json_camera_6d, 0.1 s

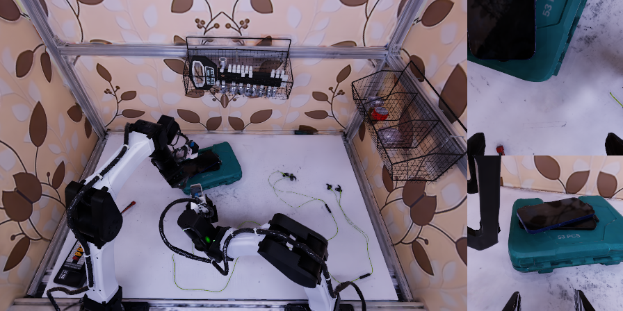R -117 149 887, -18 -53 83, 98 -16 11, 37. L -201 72 897, 12 56 82, 64 59 -49, 92. Camera 890, 0 -64 -77
{"right": {"position": [-0.117, 0.149, 0.887], "rotation": [-0.077, -0.833, -0.547, 0.980, -0.163, 0.112], "gripper": 0.037}, "left": {"position": [-0.201, 0.072, 0.897], "rotation": [0.760, -0.584, 0.285, 0.639, 0.590, -0.493], "gripper": 0.092}}

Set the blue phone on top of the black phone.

{"right": {"position": [-0.117, 0.149, 0.887], "rotation": [-0.077, -0.833, -0.547, 0.980, -0.164, 0.111], "gripper": 0.037}, "left": {"position": [-0.203, 0.068, 0.896], "rotation": [0.757, -0.592, 0.278, 0.643, 0.596, -0.482], "gripper": 0.092}}
